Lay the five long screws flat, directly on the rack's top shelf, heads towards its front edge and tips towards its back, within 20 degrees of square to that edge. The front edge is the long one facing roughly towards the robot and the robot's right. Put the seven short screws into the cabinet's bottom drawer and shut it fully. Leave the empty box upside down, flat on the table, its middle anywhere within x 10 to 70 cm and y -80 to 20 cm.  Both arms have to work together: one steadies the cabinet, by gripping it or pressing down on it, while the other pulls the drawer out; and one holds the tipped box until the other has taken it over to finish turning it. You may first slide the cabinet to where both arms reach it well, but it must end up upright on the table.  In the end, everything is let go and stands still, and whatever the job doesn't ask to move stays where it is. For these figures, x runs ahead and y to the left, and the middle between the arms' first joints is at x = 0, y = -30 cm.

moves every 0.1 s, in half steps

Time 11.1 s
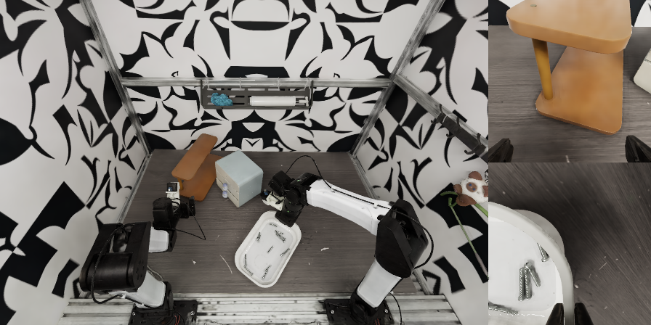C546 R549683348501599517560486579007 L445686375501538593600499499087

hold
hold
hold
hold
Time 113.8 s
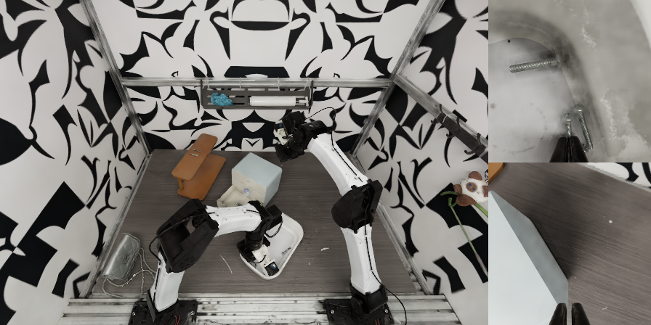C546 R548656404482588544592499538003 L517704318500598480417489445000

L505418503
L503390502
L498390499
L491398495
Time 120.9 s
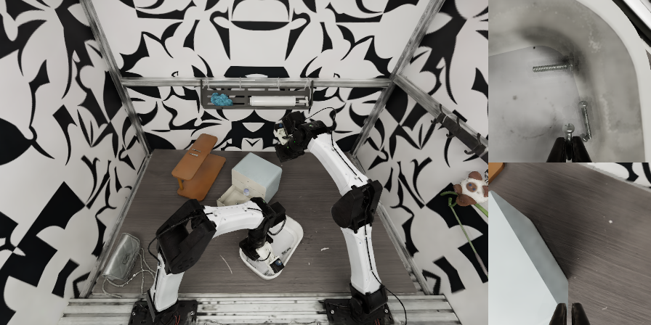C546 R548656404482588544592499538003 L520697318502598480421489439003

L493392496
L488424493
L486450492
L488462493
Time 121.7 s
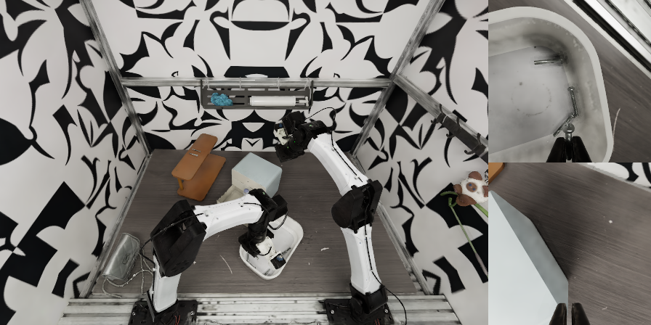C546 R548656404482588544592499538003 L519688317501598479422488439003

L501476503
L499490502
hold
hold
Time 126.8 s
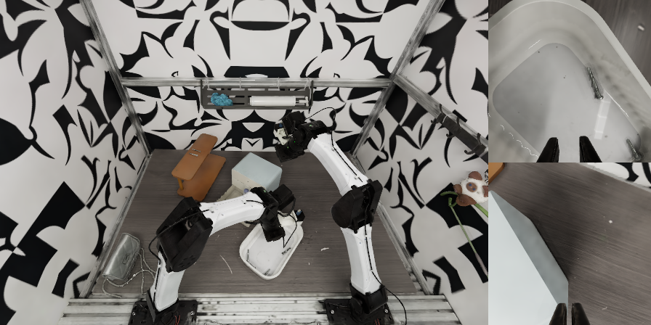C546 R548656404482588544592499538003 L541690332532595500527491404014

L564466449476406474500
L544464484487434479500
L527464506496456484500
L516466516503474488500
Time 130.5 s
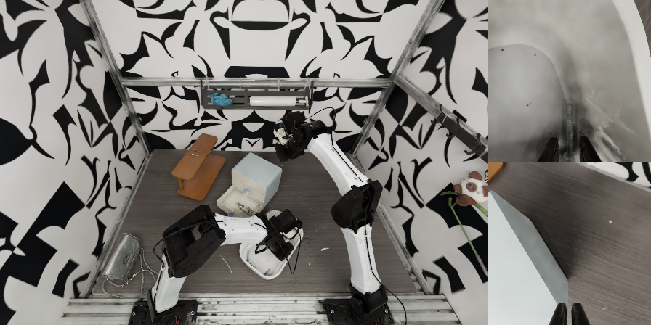C546 R548656404482588544592499538003 L548704326541591507557480420014

L498510499
L498510499
L498510499500498504493
L497510501501498505493
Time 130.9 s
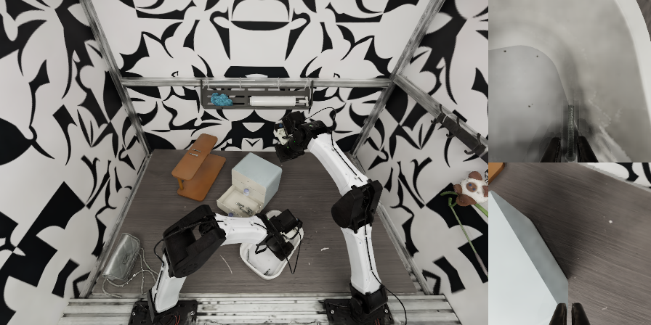C546 R548656404482588544592499538003 L549704327541591508558481421008

L496510500507500508500
L496510500511500513500
L492510502514500515500
L489512503515500518500
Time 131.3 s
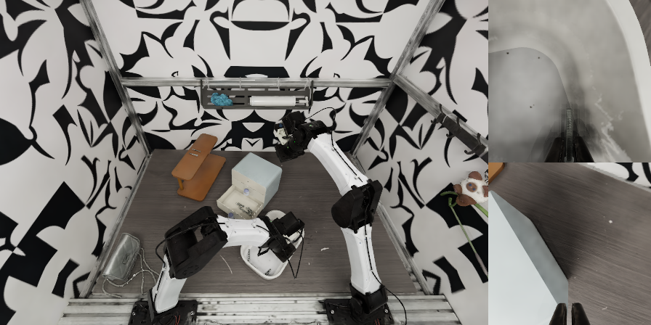C546 R548656404482588544592499538003 L549705327538591513558487420006

L486514504510500515500
L486516504506500513500
L485514503503500511500
L485514503501500510500
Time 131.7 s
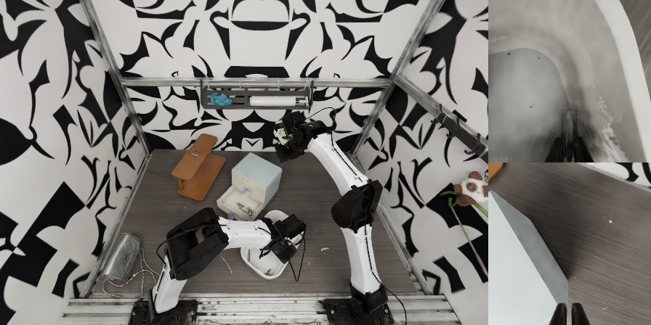C546 R548656404482588544592499538003 L550705327536592516558491419006

L485514503499500509500
L485514503499500509500
L485514503499500509500
L485514503499500509500
L485514503499500509500
L485514503499500509500
L485514503499500509494
L485514503499500509494
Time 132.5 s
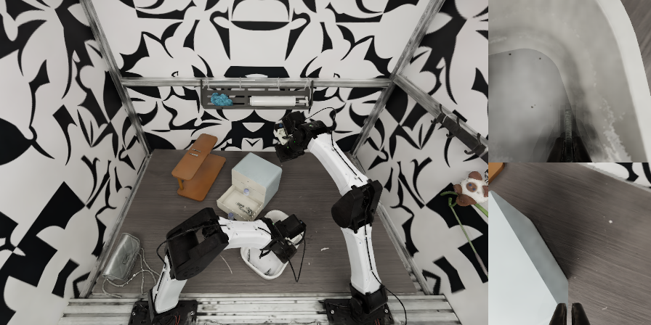C546 R548656404482588544592499538003 L550705327536592517558492419003

L486514501499500509500
L486514501499500509500
L486506501499500509500
L486498501499500509497
L483472502499500509497
L483448502500500507497
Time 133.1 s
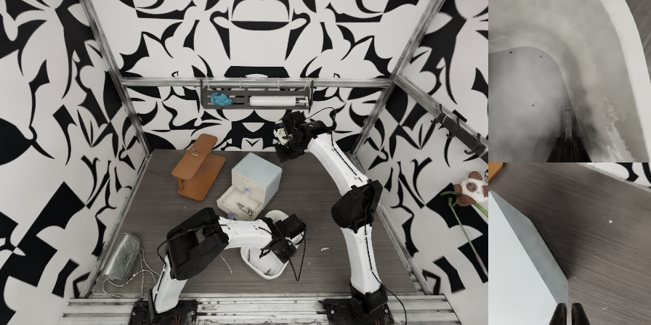C546 R548656404482588544592499538003 L549705327534593516559493419003

L484416504
L488384509
L495372513
L495374513504500493497
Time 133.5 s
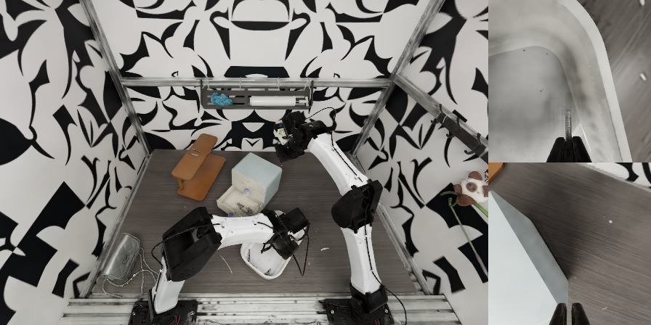C546 R548656404482588544592499538003 L548695327531594515559493420003

L491410508
L485444505
L485460505
L492460507
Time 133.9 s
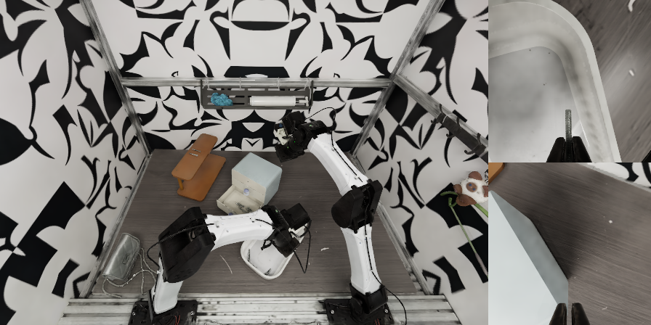C546 R548656404482588544592499538003 L547691326530594514559494420003

L497458510506502494497
L498456511507502492497
L500458512505502491497
L503466511504500493497
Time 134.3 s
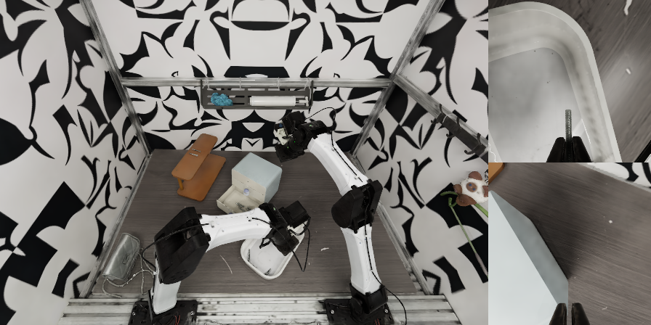C546 R548656404482588544592499538003 L547688327531594515559494419003

L503482506
L503498499
L499504497
L499504497
L499504497
L501504498
L501504498
L501504498
L501504498
L501504498
L501504498
hold
L500504500
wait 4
R522500510500504500500 L503464523500490500497
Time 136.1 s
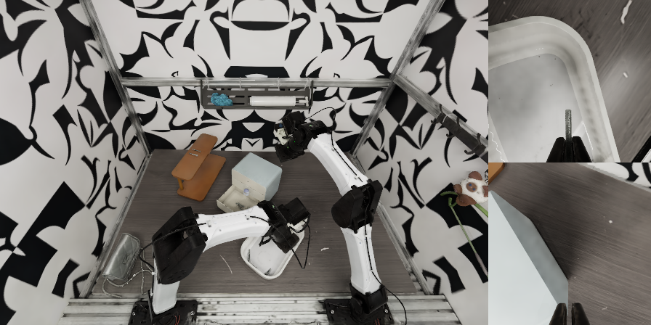C546 R548656404482588544592499538003 L547685328533593516559494419003

R545500519500510500500 L505424547498480499497
R560500523500512500500 L490396589498458496497
R574500529499516502500 L466396619497440498497
R552500518499510502500 L428430629492426502497
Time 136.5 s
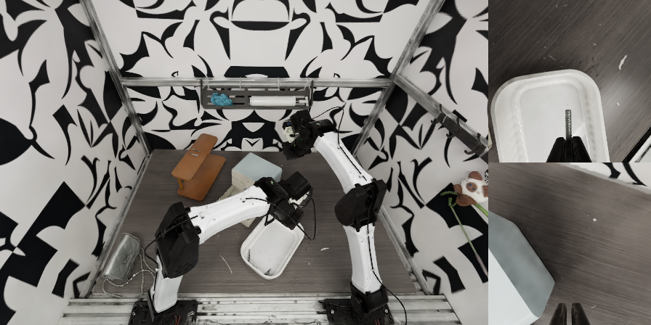C546 R557656408485588546595499531003 L549665343537590525572489431003

R523500509 L408458632487418506497
L393478625487414506497
R492500498 L388480627489412503497
R492500498 L379484622491410499497
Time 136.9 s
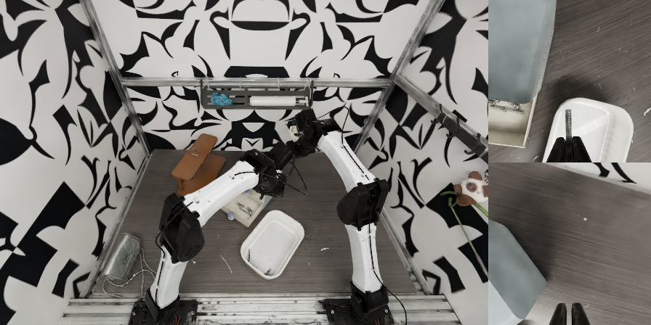C546 R560656409486588546596500529003 L534658365526590535593485468003

R492500498 L375486622493408496497
R492500498 L368494618496408495497
R494500499 L363498613497408494497
L355504603498410492497
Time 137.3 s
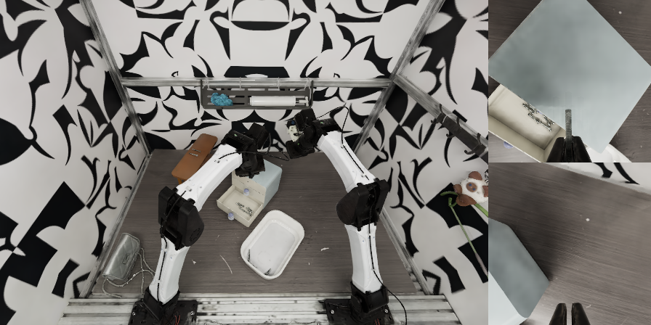C546 R559655408485588546595500530003 L514654385514589543597479512003

L351506599500410493497
R500504500 L347508589502410492497
R500504500 L344510586502410492497
R502504501 L338516573502412492497
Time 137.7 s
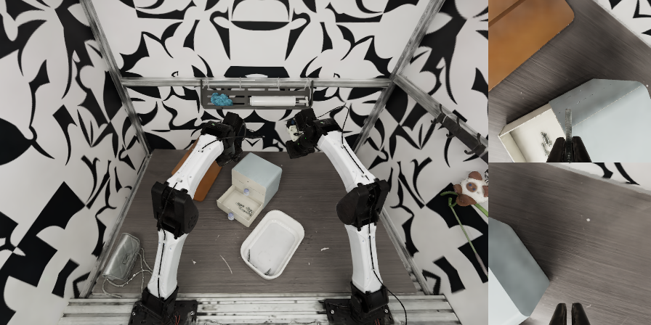C546 R559655408485588546595500531003 L491654401499588547581473552003

R502506501 L334518568505412491497
R500506500 L330524554504414493497
R502506501 L334526547504414493497
R502504501 L358532534502426497497
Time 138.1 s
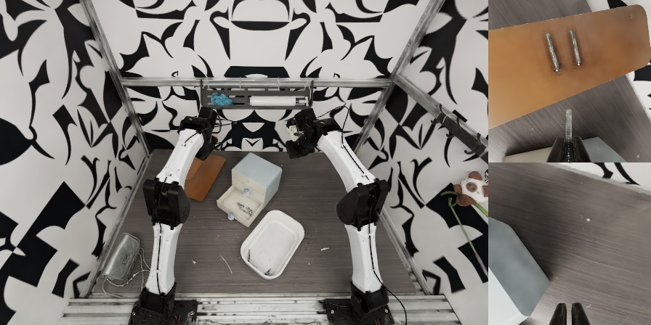C546 R559655408485588546595500531003 L465656411485587546550466580003

R502506501 L380540521497438498497
R502504501 L425544505495460501497
L462544499496476502497
L482542494495488504497
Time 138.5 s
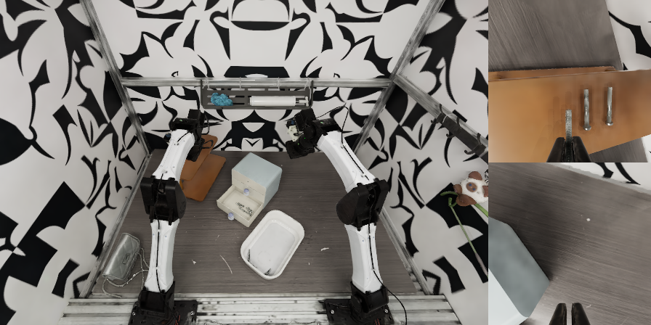C546 R559655408485588546595500531003 L453664413477589539533469589003

L489528496501492503497
L491496504510494503497
L492492502510494503497
L492496502507494504497
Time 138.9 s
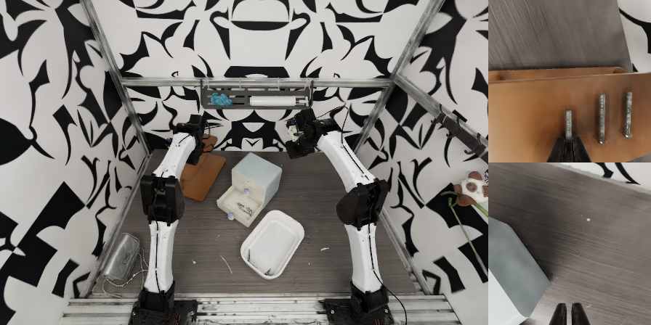C546 R559655408485588546595500531003 L453668413477589539532469589003

L491500499504494505497
L490502497502496504497
L492502493
L492502491
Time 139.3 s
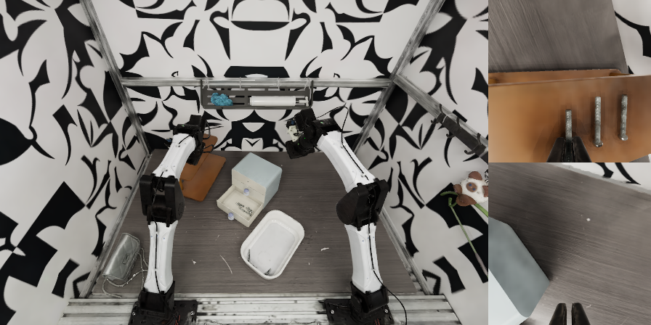C546 R559656408485588546595500531003 L453668414477588542532466589003

L493502492
L492502491
L493502489
L493502489
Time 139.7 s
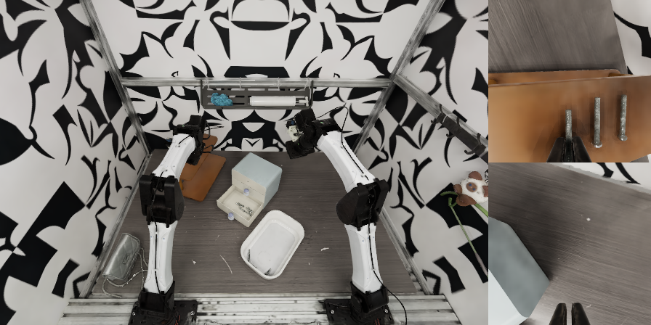C546 R559656408485588545595500531003 L452668414476588542532466589003

L494502490
L495502493
L495502493
L497502494
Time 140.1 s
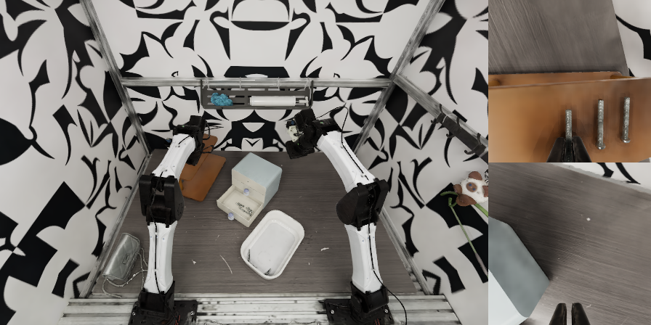C546 R559656408485588545595500531003 L452668413475587542531467589003

L499502495
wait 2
L501500498498500499514
L501500498498500499513
L502500501500500500510
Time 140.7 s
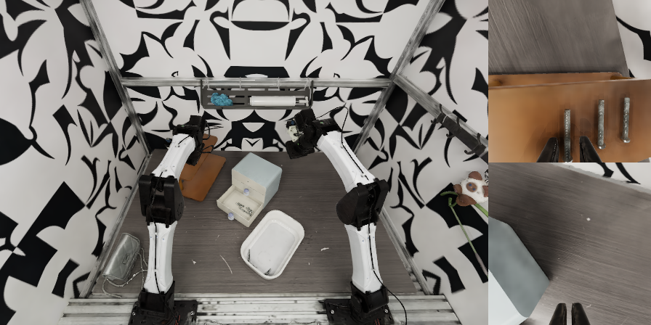C546 R559656408485588545595500531003 L452668413475587541531467589015

hold
L503494499
L504488498
L507474500
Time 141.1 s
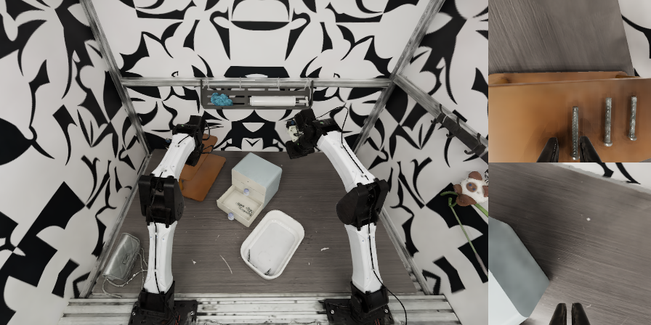C546 R559656408485588545595500531003 L451667411474589539531470590015

L512464507
L514460512
L517472510
L553482496500518500500
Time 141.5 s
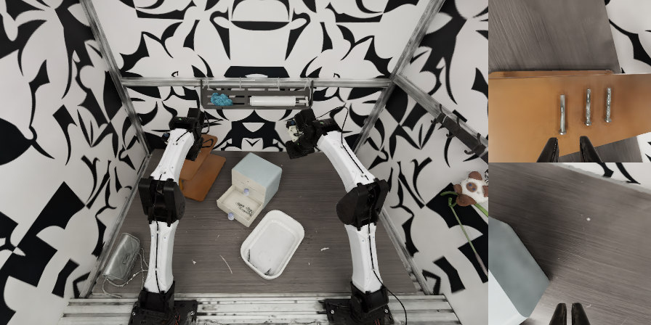C546 R559656408485588545595500531003 L453659411475588541530467589015

L591482486500536500500
L635490467496558500500
L663474453497574498500
L670468441499582495500
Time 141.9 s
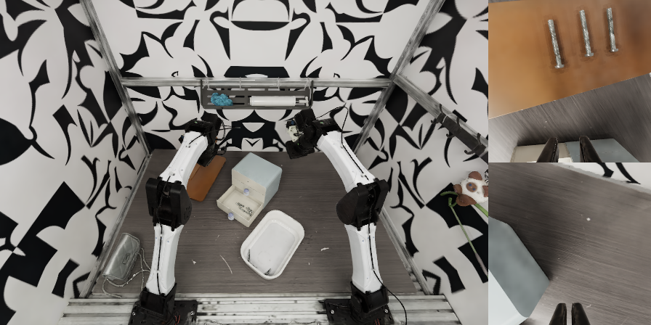C546 R559656408485588545595500531003 L468662404481591537549475584015

L669474436497584494500
L660492423494586494500
L654502418491586495500
L646510402490588494500
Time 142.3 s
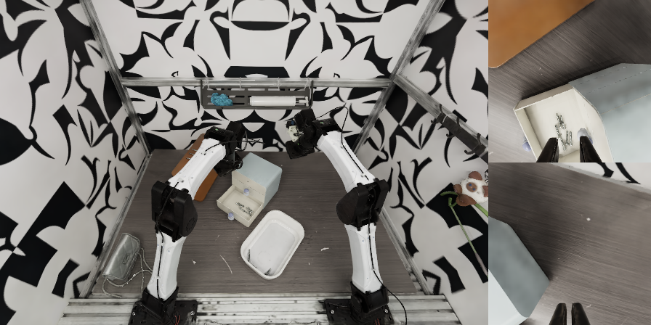C546 R559656408485588545595500531003 L495663388498595532582483555015

L642506397492588491500
L633506385490588490500
L628506382491588488500
L620510373492590486500
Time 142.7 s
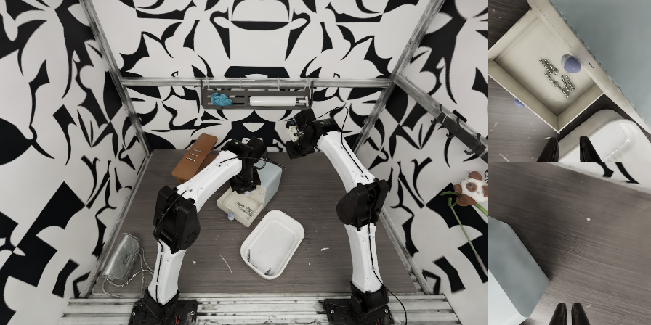C546 R559656408485588545595500531003 L514667366509598519598488517015

L610514365489590487500
L598516358488590484500
L590518356488588481500
L575524349485588482500
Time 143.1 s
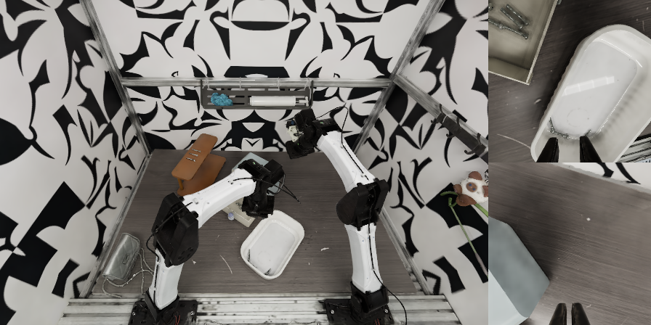C546 R559656408485588545595500531003 L525673341513599502596488476015

L567526347484588479500
L555534352484584479500
L543540357483580477500
L535540391488562477500
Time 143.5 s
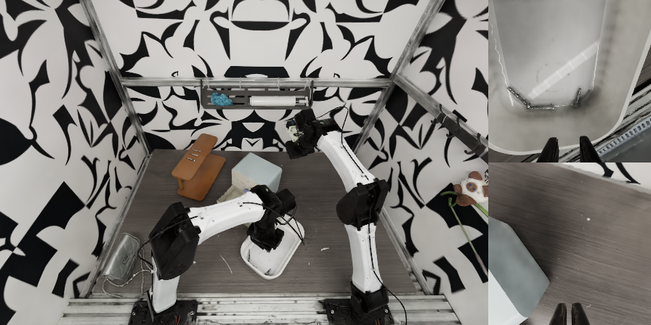C546 R559656408485588545595500531003 L529682316511598485579482442015

L531536423491548476500
L533516463495530476500
L533500487500518477500
L534488497501510478500
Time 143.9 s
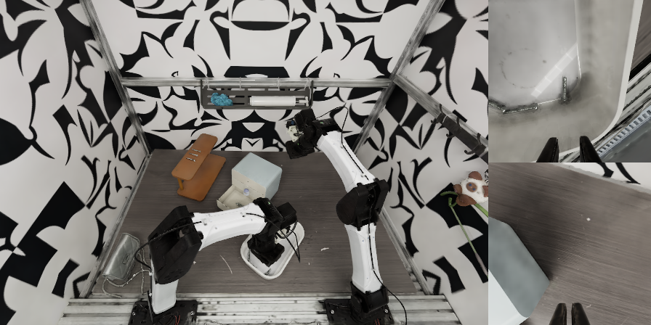C546 R559656408485588545595500531003 L529687310512597480570478432015

L530488496501508482500
L528488495500506484500
L526488494500506484500
L523488497499506486500
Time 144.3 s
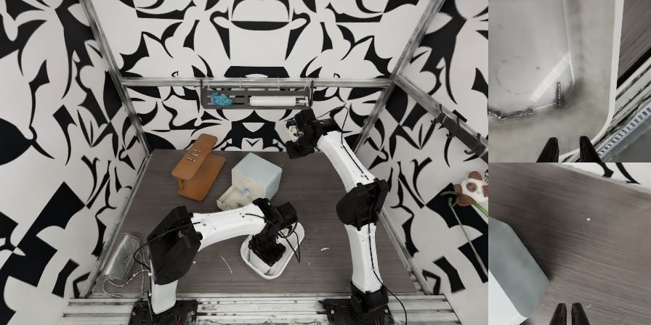C546 R559656408485588545595500531003 L531686310516597480568475431015

L515490497499504490500
L508496498
hold
hold
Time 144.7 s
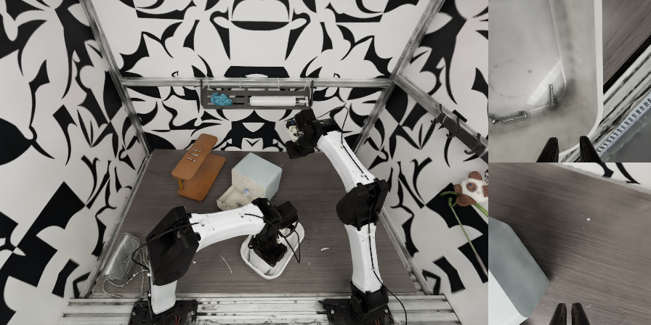C546 R559656408485588545595500531003 L532685309518596479566472430015

hold
hold
L500524500506496506500
L502548501512494511500
L501568503513492514500
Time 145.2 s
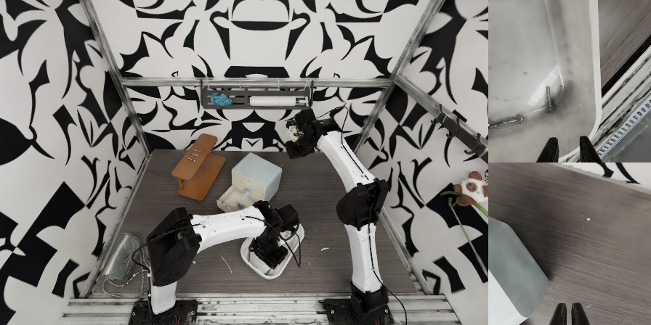C546 R559656408485588545595500531003 L533687308518596480565473429015

L500580507513490514500
L498586515509488512500
L496586514507490511500
L498572515505492507500
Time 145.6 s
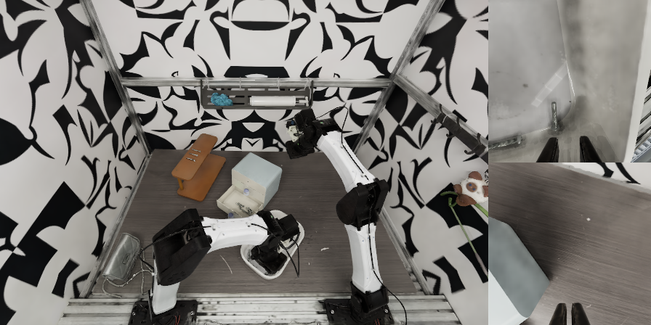C546 R559656408485588545595500531003 L533696307515597483568478430015

L501560514506494506500
L500550512504494505500
L497544510503494506500
L493540508503494506500
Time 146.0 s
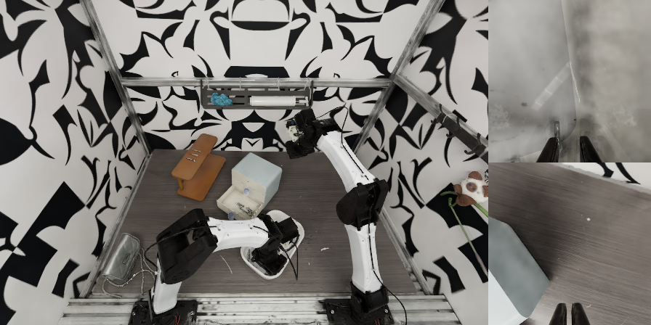C546 R559656408485588545595500531003 L534702308516597484568478430015

L492536507502496508500
L490532506502496508500
L492528507501496510500
L490528506501496510500
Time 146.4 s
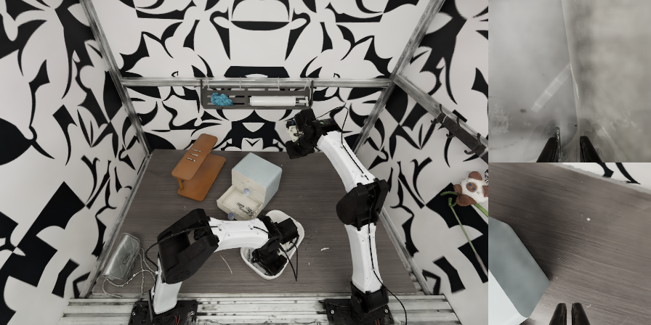C546 R559656408485588545595500531003 L534703308517597485568477430015

L488526505501496510500
L490524506501496510500
L490520506502496508500
L491518504502496508500
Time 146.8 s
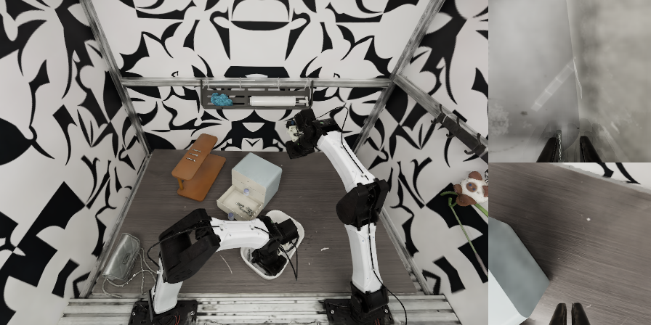C546 R559656408485588545595500531003 L534703308516598485568478430015

L491518504502496508500
L490518506504498509492
L489518507506498510492
L488518509510500515500
